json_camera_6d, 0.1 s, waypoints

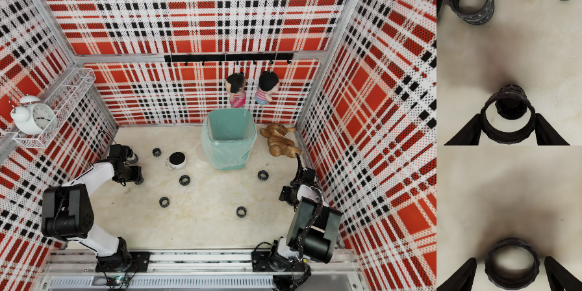R 347 256 911, 13 40 91, 91 31 -27, 80. L -411 153 954, -2 32 95, 100 -8 5, 55. Camera 890, -2 -63 -78
{"right": {"position": [0.347, 0.256, 0.911], "rotation": [0.387, -0.861, 0.330, 0.913, 0.307, -0.269], "gripper": 0.080}, "left": {"position": [-0.411, 0.153, 0.954], "rotation": [-0.094, -0.943, 0.319, 0.995, -0.082, 0.051], "gripper": 0.055}}

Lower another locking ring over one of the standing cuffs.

{"right": {"position": [0.347, 0.255, 0.911], "rotation": [0.390, -0.859, 0.332, 0.912, 0.310, -0.269], "gripper": 0.080}, "left": {"position": [-0.407, 0.150, 0.956], "rotation": [-0.094, -0.942, 0.322, 0.995, -0.084, 0.046], "gripper": 0.014}}
